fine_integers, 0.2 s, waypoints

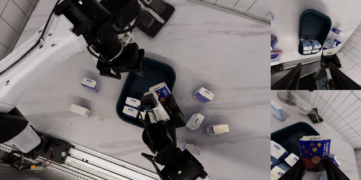R 274 -47 134, 85 25 -47, 48 -74 47, 44. L 298 70 208, -13 -44 -89, 28 -88 39, 70. Camera 145 0 751, 20 7 -98, 34 -94 0
27435,-4700,13432,23523,10556,15326,4369,29761,7048,20774,26709,3409,-2573,6995

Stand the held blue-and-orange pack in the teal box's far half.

27460,-4654,14265,23574,10138,15766,3692,30284,3200,20974,25570,4830,-3980,7644
